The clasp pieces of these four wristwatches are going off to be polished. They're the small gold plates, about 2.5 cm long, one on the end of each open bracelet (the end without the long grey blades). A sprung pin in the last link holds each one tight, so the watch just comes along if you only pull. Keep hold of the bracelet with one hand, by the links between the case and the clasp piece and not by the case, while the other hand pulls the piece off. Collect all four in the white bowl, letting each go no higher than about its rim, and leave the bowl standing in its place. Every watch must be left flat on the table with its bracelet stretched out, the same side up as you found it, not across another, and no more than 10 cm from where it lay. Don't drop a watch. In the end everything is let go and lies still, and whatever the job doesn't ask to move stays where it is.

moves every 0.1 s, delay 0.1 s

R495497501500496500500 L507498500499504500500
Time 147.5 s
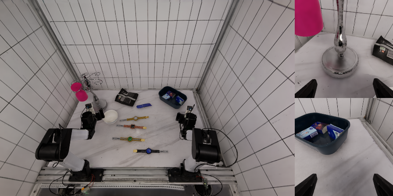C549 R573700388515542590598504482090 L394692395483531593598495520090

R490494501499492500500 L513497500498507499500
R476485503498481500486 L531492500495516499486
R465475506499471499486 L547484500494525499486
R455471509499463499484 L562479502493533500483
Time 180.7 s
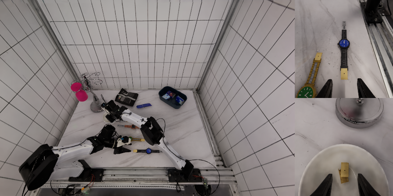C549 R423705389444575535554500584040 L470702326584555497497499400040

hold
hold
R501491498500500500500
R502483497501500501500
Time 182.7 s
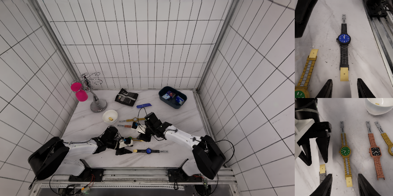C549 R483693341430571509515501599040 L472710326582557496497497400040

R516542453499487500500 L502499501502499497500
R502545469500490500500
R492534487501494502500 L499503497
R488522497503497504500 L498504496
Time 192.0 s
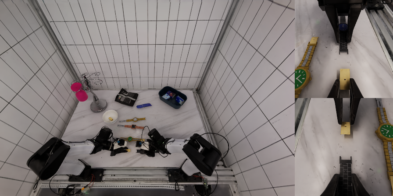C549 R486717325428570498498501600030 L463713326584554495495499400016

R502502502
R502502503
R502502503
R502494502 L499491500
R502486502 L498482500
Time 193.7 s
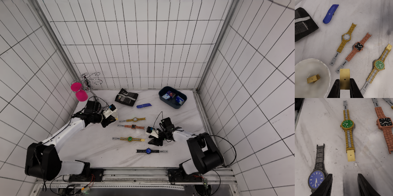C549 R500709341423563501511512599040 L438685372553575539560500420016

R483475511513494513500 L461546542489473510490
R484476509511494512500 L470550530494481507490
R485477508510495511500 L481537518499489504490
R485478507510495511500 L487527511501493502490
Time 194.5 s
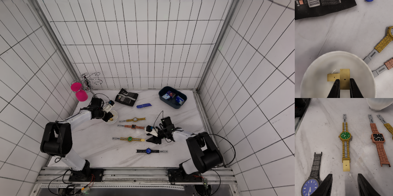C549 R496705344417555503506504600040 L426702388534584543579499439016

R497494503503499501500 L495507498499497501490
R498496503 L495508497498498501490
R499498503 L495507497
R500499503 L496505498
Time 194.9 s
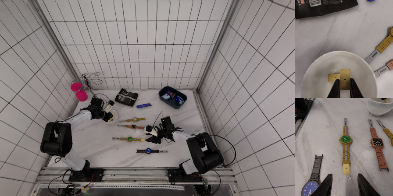C549 R495703344415553503505502600040 L426702388533584544580500440016

R501500503 L498503498
R501501501 L500502498
R502502500
R502502500
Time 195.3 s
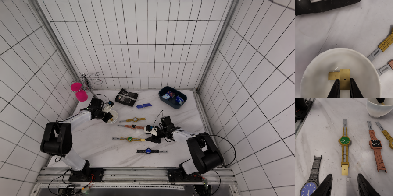C549 R495703345415553503504501600040 L425704388532585543581500441016

R502502500
R501502500
hold
hold
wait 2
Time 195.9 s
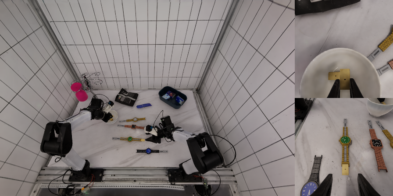C549 R495703345415553503504501600040 L425704388532585543581500441016

L500500500500500500525
L500500500500500500525
L500500500500500500520
hold
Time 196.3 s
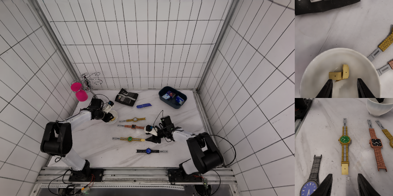C549 R495703345416554503505501600040 L425704388532585543581500441039

hold
hold
L500492499
L499483498
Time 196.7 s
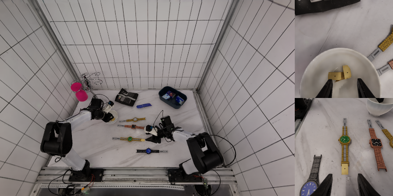C549 R495703345416554503505501600040 L425704388532585543581500441039

L500461495501501500500
L502437493502503500500
L527435488506514498500
L551448479507525496500
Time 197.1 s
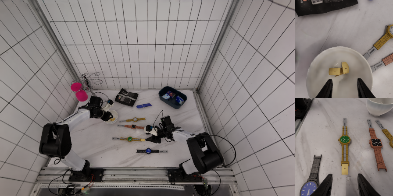C549 R495703345416554503505501600040 L424699386531586541581498441039

L572480466504535495500
L580500460502540494500
R497509500 L575507455503541493500
R495519500 L569512449503542492500
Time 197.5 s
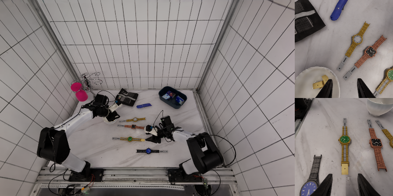C549 R495703345416554503505501600040 L445689379547581534558500419039

R493525500 L562513441504542491500
R493528498 L556511437505542490500
R495517499 L551518438504538490500
R497508500 L548522443505534489500
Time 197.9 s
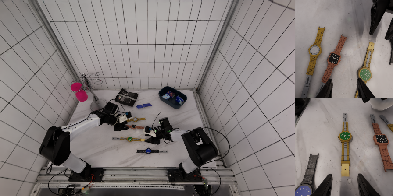C549 R493710345416554502504503600040 L464697360560579510521496402039

R499503500 L541527461505525490500
R500504498 L534532477504517491500
R501505496 L525525493504509493500
R501506496 L519515500504505493500
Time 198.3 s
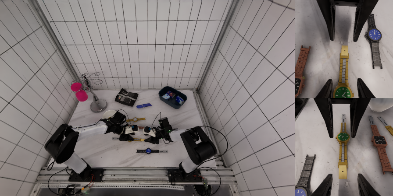C549 R492710346415553504505500600040 L474709346565576495498495400039

R501505496 L515501503504504493500
R500504498 L511496502503503494500
R500502498 L508495499502503496500
L506496496501503497500
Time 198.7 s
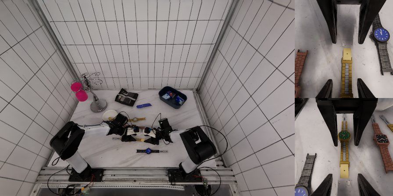C549 R493711345416553504505501600040 L477712347567574497496499400039

L505496495500503497500
L505497495499503498500
L504497495499503498500
L503497497
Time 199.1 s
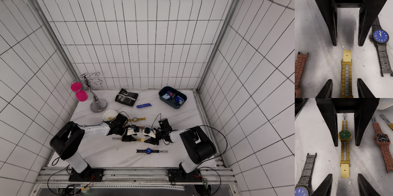C549 R493711345416554503505501600040 L477712347568573496495500400039

L502498498
hold
hold
hold
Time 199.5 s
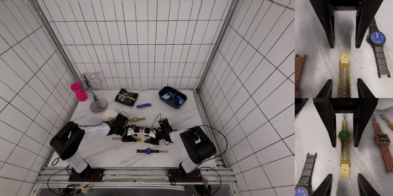C549 R493711345416554503505501600040 L478711346569572495494499400039

hold
R498507501 L500506501
R495513501500499500500 L501513500
R495517501 L501517500
R495515501501498500500 L501518499
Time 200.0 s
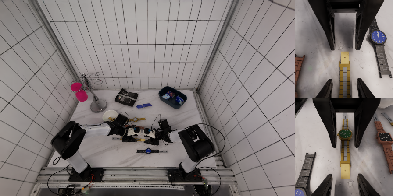C549 R492714345416554502504502600040 L478713346569573494493499400039

R496511503 L500517499
R497510504503499502500 L500516500
R499508503 L500511501
R501507500 L499507501
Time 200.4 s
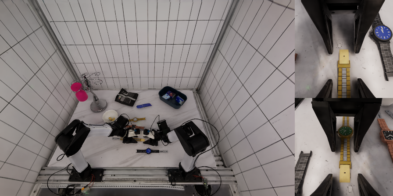C549 R490717345415553502503501600040 L479717345569572494493498400039

R503508498 L497507499
R503508498498501497500 L497507498
R503508498498501497500 L497507498
R503508498498501497500 L497507498
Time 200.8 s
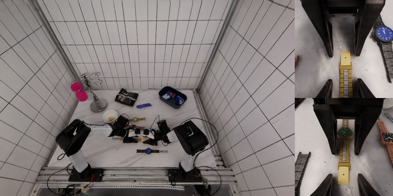C549 R490717346414551502502499600040 L479717346570571495492500400039

R503508498498501497500 L496507498
R503508498498501497500 L496507498
R504508498498501497500 L496506498499498502500
R503507497498501497500 L496506498498498503500
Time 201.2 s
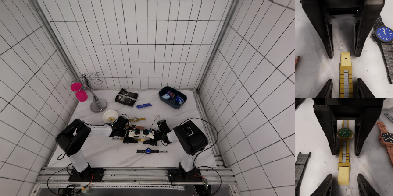C549 R490717346414551502502499600040 L480717346571571495492501400039

R503506498498501498500 L496506498498498503500
R503506498498501498500 L495506498499499503500
R503506498498501498500 L495506498499499503500
R503506498498501497461 L495506498499499503461
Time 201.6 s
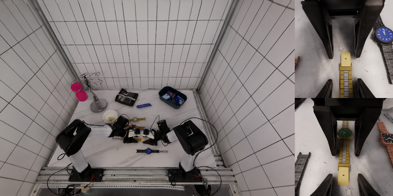C549 R490717346414551502502499600040 L480717346571570495492501400039

R503506498498501497461 L495506498499499503461
R504506500499501497483 L495506499499499503482
R504506499499501497486 L495506498498499503483
R504506499499501497486 L495506498498499503483
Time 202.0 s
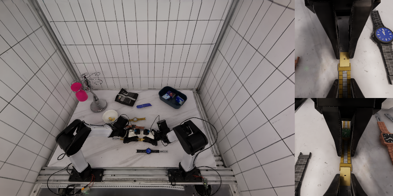C549 R489717345414550502502500600016 L480717346571570495492501400018

R504506499499501497486 L495506498498499503490
R504506499499501497490 L495506499498498504490
R504506499499501497490 L495506499498498504490
R504506499499501497490 L495506499498498503490
R504506499499501497490 L496506499498499503490
R504506499499501497490 L496506498498499503490
R504506499499501497490 L495506498498499503490
R504506499499501497490 L495506499499499503490
R504506499499501497490 L495506499499499504490
R507502499499501497490 L495506499499499504490
R511498499499501497490 L495506499499499503490
R517496498499501497490 L496506499498499503490
R521495497 L495506499498499503490
R524493499 L494505499498498503490
R526491500 L493505499498498504490
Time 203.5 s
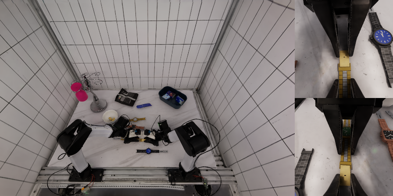C549 R493717345415553502502500600016 L481717345572569494491502400018

R521489498 L493505499498498504490
R517487496500498502490 L493505499498498504490
R513487496501497503490 L493505499498498504490
R510486497501497504490 L493505499498498504490
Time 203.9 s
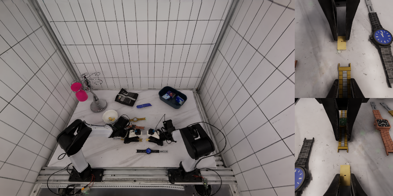C549 R500717345417556503505502600016 L481717345572569494491501400018

R504486499502497504490 L493505499498498504490
R501486500502497504490 L493505500498498504490
R498486502503498504490 L493505499498498504490
R498486504503498504490 L493505499498498504490
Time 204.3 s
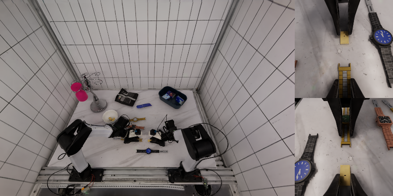C549 R503716344417556501504503600016 L481717345572569494491501400018

R498486504503499504490 L493505499498498504490
R498486505503499504490 L493505500498498504490
R497486505503499504490 L493505499498498504490
R496488506504499504490 L493505499498498504490
